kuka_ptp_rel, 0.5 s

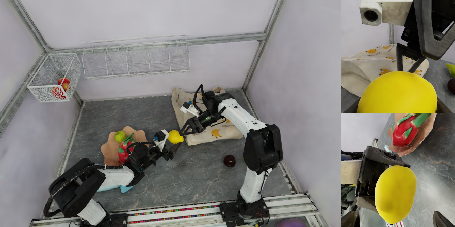R joints 14 105 90 -74 -61 -24, 297 -77 211, -20 85 -48, 51 -33 -79, 86. L joints -46 92 30 62 8 1, 287 -28 184, 59 -81 -1, -81 -59 0, 70. Camera -121 3 873, 63 -3 -78, -9 -100 -3

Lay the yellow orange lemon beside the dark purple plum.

R: PTP_REL {A1 7.61, A2 -2.91, A3 -7.33, A4 17.13, A5 4.50, A6 14.86}
R: GRIP(86.4)
L: PTP_REL {A1 -0.09, A2 -0.14, A3 -0.14, A4 -0.49, A5 0.00, A6 0.01}
L: GRIP(64.1)
